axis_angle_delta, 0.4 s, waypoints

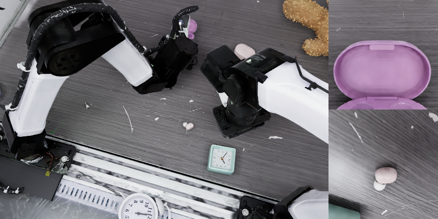R 170 -157 84, 9 -15 -98, 57 -80 18, 33. L 418 34 17, 92 -1 -40, -1 -100 1, 57. Camera -96 -56 703, 38 11 -92, 28 -96 0

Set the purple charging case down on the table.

right position: 0.1 0.0 0.0; rotation: -0.50 -0.84 0.23 0.3; gripper: 3.3
left position: -0.2 0.2 -0.4; rotation: 0.69 0.59 0.42 1.1; gripper: 1.6
